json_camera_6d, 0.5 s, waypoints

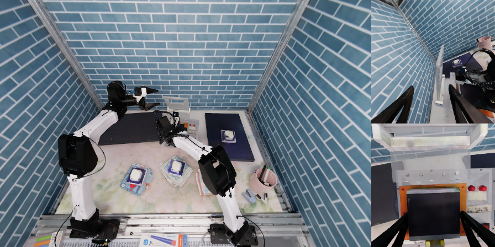R -55 41 847, 10 -12 99, 99 10 -9, 93. L -148 -133 726, 98 -14 14, 16 98 -14, 66. Camera 800, 1 -64 -77
{"right": {"position": [-0.055, 0.041, 0.847], "rotation": [0.090, -0.987, -0.135, 0.990, 0.103, -0.092], "gripper": 0.093}, "left": {"position": [-0.148, -0.133, 0.726], "rotation": [0.119, -0.164, -0.979, 0.157, 0.977, -0.144], "gripper": 0.066}}

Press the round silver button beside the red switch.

{"right": {"position": [-0.047, 0.024, 0.787], "rotation": [0.095, -0.990, -0.101, 0.992, 0.102, -0.072], "gripper": 0.094}, "left": {"position": [-0.113, -0.120, 0.720], "rotation": [0.171, 0.150, -0.974, 0.118, 0.978, 0.171], "gripper": 0.029}}
